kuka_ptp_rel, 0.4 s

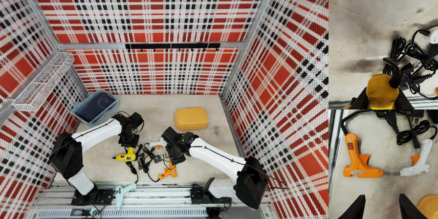R joints 47 74 54 -56 -2 -65, 173 -110 121, 14 20 -97, 91 35 21, 50. L joints -37 99 73 -66 1 -29, 244 122 100, -2 1 -100, -14 -99 0, 32. Camera -126 -69 881, 64 0 -77, -1 -100 0

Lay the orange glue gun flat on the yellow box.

R: PTP_REL {A1 7.73, A2 4.46, A3 2.77, A4 -1.75, A5 -3.72, A6 3.75}
R: GRIP(49.8)
L: PTP_REL {A1 7.84, A2 -2.77, A3 -5.73, A4 2.54, A5 -0.24, A6 20.91}
L: GRIP(0.0)
